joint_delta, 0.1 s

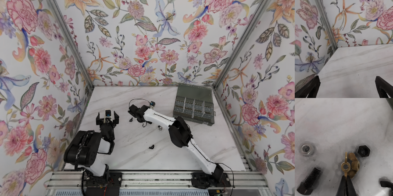R joints 52 148 130 -65 39 79, 407 35 36, 55 -34 -77, -51 -86 2, 2. L joints -7 91 11 77 -23 12, 362 329 143, 96 29 -5, 27 -94 -23, 95. Camera -126 57 890, 64 0 -77, 0 -100 0

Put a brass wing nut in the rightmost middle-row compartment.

R464412480437474543498
